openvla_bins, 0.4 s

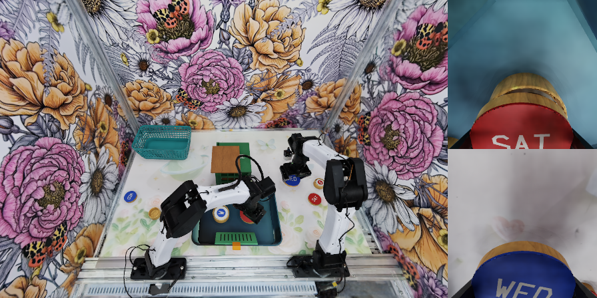R 328 141 950, 2 66 75, 99 -13 9, 79. L 108 279 857, 9 60 80, 76 48 -44, 79. Camera 886, -2 -64 -77

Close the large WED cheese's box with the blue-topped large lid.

128 128 128 128 128 128 194 128 128 128 128 128 128 187
